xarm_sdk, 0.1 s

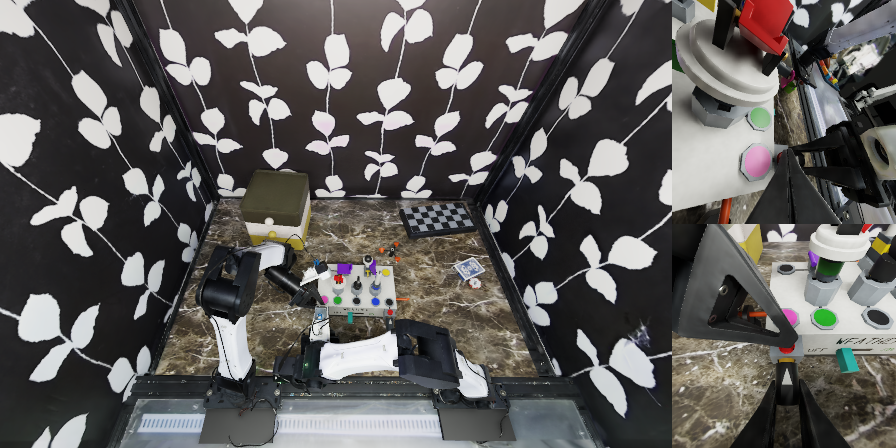R 164 96 61, 83 -4 -56, -4 -100 1, 21. L 212 100 93, -43 -80 -42, -76 8 64, 0. Camera -118 68 886, 63 -1 -77, 0 -100 1
right.set_servo_cartesian([163.6, 96.4, 60.6, 179.4, -55.8, -2.0])
right.set_gripper_position(194)
left.set_servo_cartesian([211.7, 99.9, 92.7, 123.2, -40.1, -51.5])
left.set_gripper_position(0)

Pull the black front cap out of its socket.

right.set_servo_cartesian([158.7, 96.4, 59.8, 179.5, -55.7, -2.1])
right.set_gripper_position(109)
left.set_servo_cartesian([210.7, 101.7, 87.0, 124.6, -39.2, -53.3])
